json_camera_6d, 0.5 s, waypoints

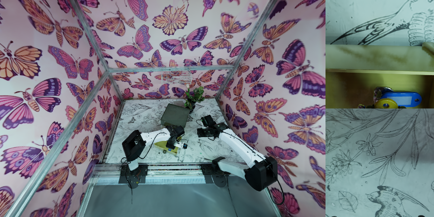R 323 204 799, 1 35 94, 100 -7 1, 70. L 81 306 808, 15 64 75, -36 74 -56, 20. Camera 877, -3 -63 -77
{"right": {"position": [0.323, 0.204, 0.799], "rotation": [-0.065, -0.935, 0.347, 0.998, -0.065, 0.012], "gripper": 0.070}, "left": {"position": [0.081, 0.306, 0.808], "rotation": [0.922, 0.188, -0.339, -0.359, 0.745, -0.563], "gripper": 0.020}}

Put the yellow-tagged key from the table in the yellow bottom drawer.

{"right": {"position": [0.323, 0.204, 0.799], "rotation": [-0.065, -0.936, 0.347, 0.998, -0.065, 0.012], "gripper": 0.070}, "left": {"position": [0.082, 0.322, 0.819], "rotation": [0.917, 0.190, -0.350, -0.373, 0.719, -0.586], "gripper": 0.015}}
